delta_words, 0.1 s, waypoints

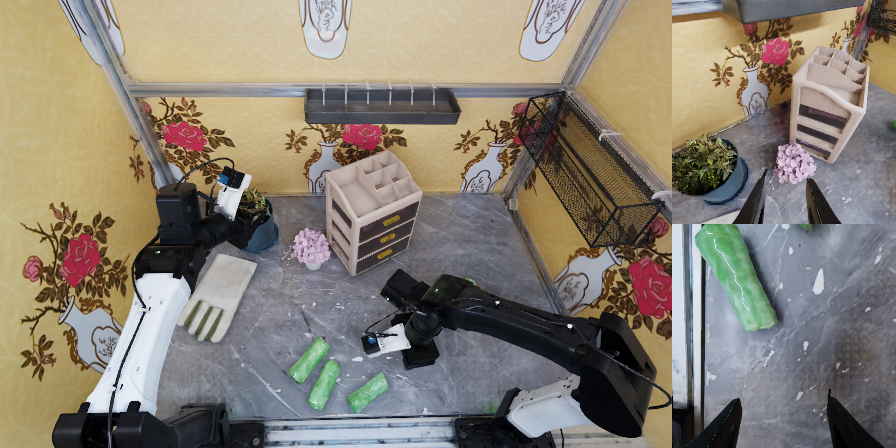R 158 784 298, -15 99 -4, -22 1 98, 61. L -163 541 504, 52 35 78, 83 0 -56, 29. Camera 885, 1 76 65, 100 -1 0

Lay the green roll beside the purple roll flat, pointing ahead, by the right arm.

R left 70 down 18 near 53 tipnear 1 ccw 22 tipleft 1 open 1 L up 1 tipaway 0 open 1
